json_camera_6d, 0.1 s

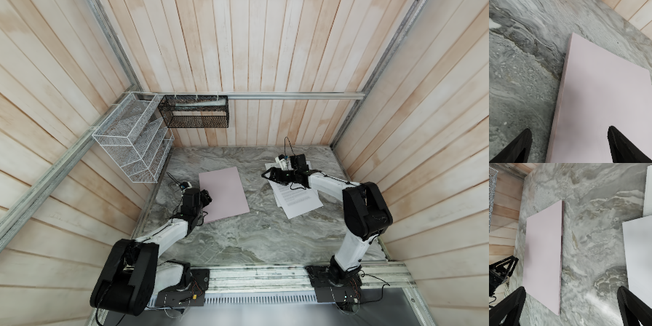R 128 76 845, -74 11 67, 67 29 69, 93. L -225 170 818, -7 -21 98, 84 -54 -6, 75. Camera 802, 0 -63 -77
{"right": {"position": [0.128, 0.076, 0.845], "rotation": [0.118, -0.951, 0.287, 0.666, 0.290, 0.687], "gripper": 0.093}, "left": {"position": [-0.225, 0.170, 0.818], "rotation": [-0.534, -0.818, -0.212, 0.843, -0.535, -0.058], "gripper": 0.075}}

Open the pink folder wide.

{"right": {"position": [0.093, 0.073, 0.837], "rotation": [0.048, -0.913, 0.406, 0.557, 0.362, 0.747], "gripper": 0.093}, "left": {"position": [-0.221, 0.168, 0.822], "rotation": [-0.592, -0.789, -0.164, 0.805, -0.590, -0.067], "gripper": 0.074}}
